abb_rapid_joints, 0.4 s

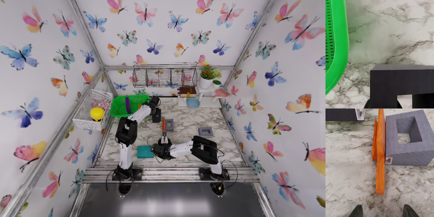R joints 73 117 64 -10 56 58, 249 42 45, 86 -1 -51, 0 -100 1, 41. L joints -23 118 97 -43 -11 -21, 467 139 115, 48 0 -88, -1 -100 -1, 20. Camera -124 59 888, 64 0 -77, 0 -100 0
T_ROB_R: MoveAbsJ [73.4,117.4,63.7,-10.1,56.4,58.4], vmax, fine, tool0;
T_ROB_R: g_MoveTo 41.5;
T_ROB_L: MoveAbsJ [-22.8,117.8,97.1,-43.1,-10.7,-20.8], vmax, fine, tool0;
T_ROB_L: g_MoveTo 20.3;

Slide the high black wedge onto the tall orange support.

T_ROB_R: MoveAbsJ [72.1,119.9,66.4,-8.7,55.9,58.5], vmax, fine, tool0;
T_ROB_R: g_MoveTo 41.0;
T_ROB_L: MoveAbsJ [-22.8,117.8,97.0,-43.1,-10.7,-20.8], vmax, fine, tool0;
T_ROB_L: g_MoveTo 0.0;
